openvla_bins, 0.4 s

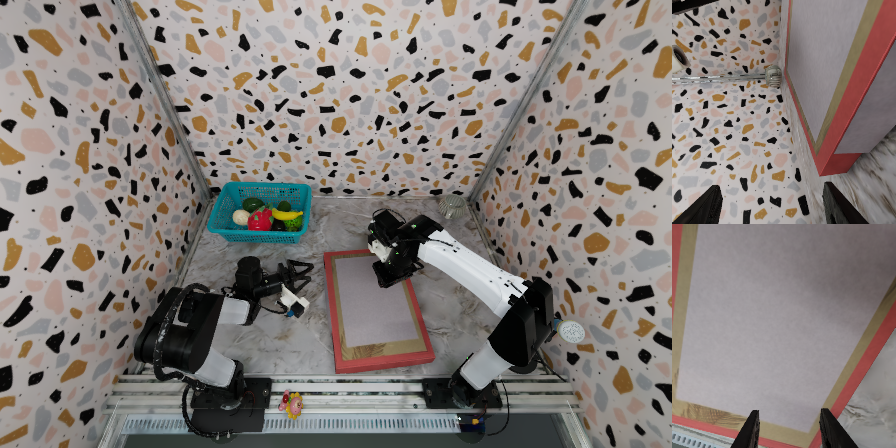R 144 159 783, -9 58 81, 89 -31 32, 39. L -83 149 839, 88 -20 43, -18 69 70, 65. Camera 862, 2 -65 -76

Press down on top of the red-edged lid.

128 129 128 128 128 128 97 128 128 128 128 128 128 160
